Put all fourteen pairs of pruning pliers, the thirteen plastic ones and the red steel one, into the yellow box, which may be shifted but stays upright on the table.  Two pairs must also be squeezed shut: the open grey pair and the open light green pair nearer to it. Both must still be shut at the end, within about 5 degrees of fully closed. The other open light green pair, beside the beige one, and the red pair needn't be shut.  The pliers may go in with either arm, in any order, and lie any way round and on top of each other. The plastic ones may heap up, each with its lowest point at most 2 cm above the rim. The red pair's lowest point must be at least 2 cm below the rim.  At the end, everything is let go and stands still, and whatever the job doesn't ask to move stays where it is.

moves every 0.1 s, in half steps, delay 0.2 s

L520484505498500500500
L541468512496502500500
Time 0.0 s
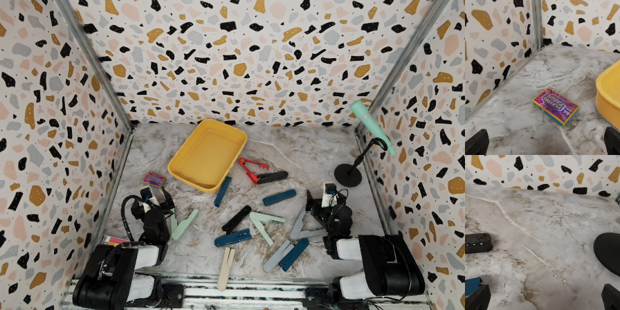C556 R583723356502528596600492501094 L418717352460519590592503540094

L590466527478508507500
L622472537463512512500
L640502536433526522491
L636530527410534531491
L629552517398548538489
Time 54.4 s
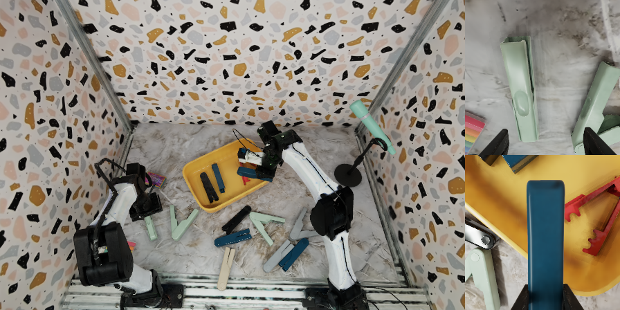C556 R519713370475596513546500589025 L418729336501600502592498539060

R422572580519626519490 L492516494494496500500
R438596575519610519490 L494512492494496500500
R467604562515578511490 L496510492494498500500
R489608549508550504490 L496510492494498500500
R498588538506530500490 L496510492494498500500
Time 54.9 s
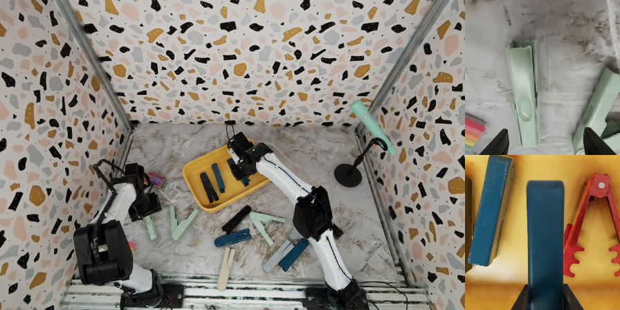C556 R502730378485594530592502540026 L417730336501600502591498541060

R500568534508518498490 L496508492494498500500
R502538528510512499490 L496506494
R501520526512508499490 L498502496
R503512522512506499490
R503508520510506497490
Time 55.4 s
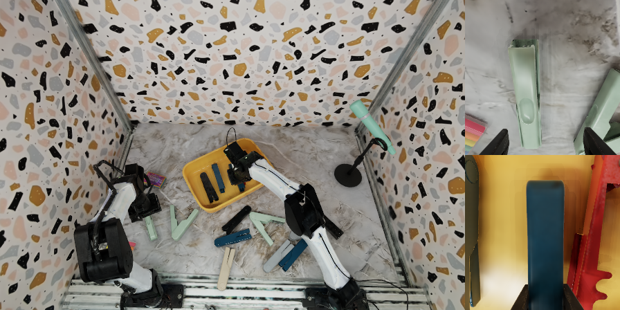C556 R502740380487594530594502533026 L417732336501600500591499542060

R505508518508506498514
R507506516508506496514
R505506514506504498513
R505508510504504498500
R502510506
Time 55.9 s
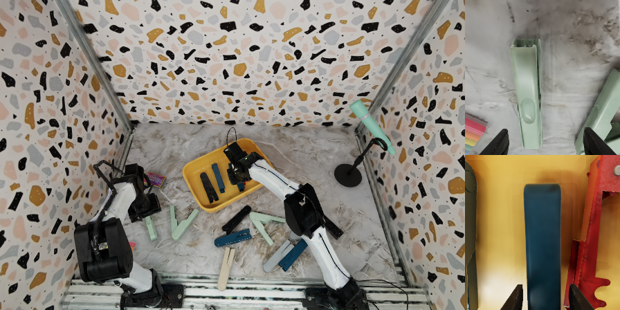C556 R502740382488593533595501531038 L417732335501600500591499542060

R502510502
R502508500
R502504498
R502470498502500502500
R502438498506498504500
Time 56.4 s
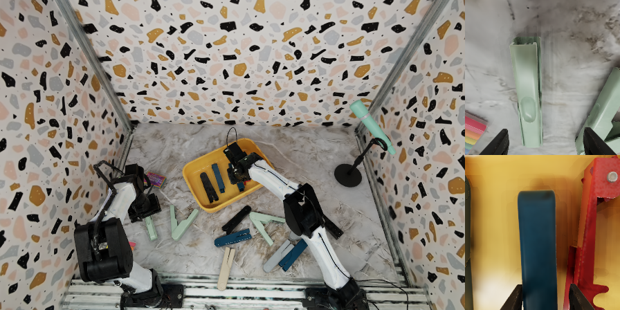C556 R502740382489593535595500530038 L417732335501600499591499542060

R502384496508498506500
R504332492512496507500
R522306457510484505511
R542300418508470504511
R565346372498454500520
R576400348490442497515
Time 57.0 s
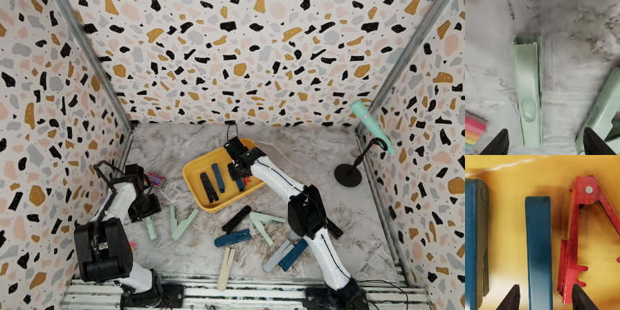C556 R505723378488592536594499534049 L417732335501600499591499542060

R577456340490434497522
R573486342494430500514
R560512357502428506520
R545520377509428514513
R520532423513442517511
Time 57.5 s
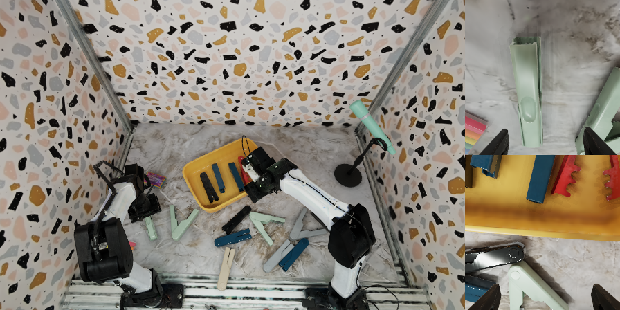C556 R525718343483596521575499566085 L417732335501600499591499542060

R502542456513454517505
R485536489515468517500
R480528501513478517500
R477508511513486517500
R477500513511490515500
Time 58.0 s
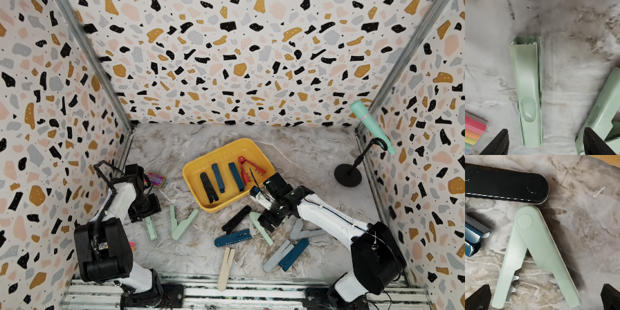C556 R530731333477596517561500579093 L417732335501600499591499542060

R480498509509492512500
R486502503505492510500
R488504499502492508500
R490504499500492508500
R490500497500494508500
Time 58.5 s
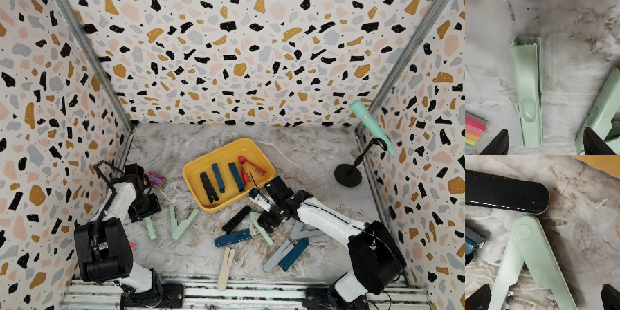C556 R529733335474594521559498580093 L417731335501600500591499542060

R490496497500494508500
R490492497500494506500
R490490497500494506500
R490490497500494506500
R492490496500494506500
